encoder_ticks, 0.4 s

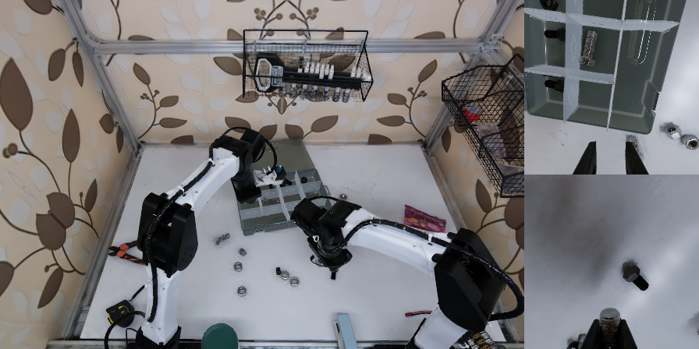R joints 46 98 69 -60 11 102, 236 -108 88, 16 -11 -98, -83 -56 -7, 15. L joints -27 119 109 -70 2 45, 399 106 136, 14 -11 -98, -94 -33 -10, 24. Camera -132 54 889, 63 2 -77, 1 -100 -1
2571,3159,2836,1365,2178,3213,15,1743,3408,3293,1247,2072,2556,24

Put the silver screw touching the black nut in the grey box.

2455,3374,3135,1370,2120,3214,0,1855,3217,2900,1425,2131,2509,24
